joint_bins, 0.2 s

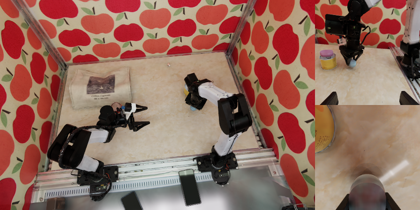R joints 14 100 64 -49 8 52, 317 -247 39, 13 -11 -99, -62 -78 1, 41. L joints -25 88 21 64 61 -2, 222 35 168, 6 -100 -2, -100 -6 7, 77. Camera -164 3 977, 48 -3 -88, -10 -99 -2

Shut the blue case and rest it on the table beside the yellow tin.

128 129 125 132 128 128 83 128 128 128 128 128 128 215
